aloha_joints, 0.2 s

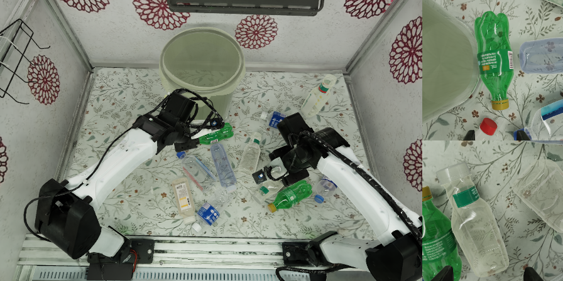R joints 25 82 68 -70 -6 -90, 229 -180 138, 7 13 -99, 90 41 12, 56. L joints -31 93 74 -41 4 48, 342 86 156, 40 -33 -85, -91 -23 -34, 32. Camera -25 38 860, 44 -1 -90, 1 -100 2
[-0.535, 1.622, 1.295, -0.712, 0.076, 0.834, 0.34, 0.429, 1.429, 1.183, -1.226, -0.107, -1.562, 0.59]

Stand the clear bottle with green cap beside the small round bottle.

[-0.503, 1.670, 1.238, -0.638, 0.086, 0.792, 0.51, 0.563, 1.430, 1.150, -1.239, -0.063, -1.571, 0.58]
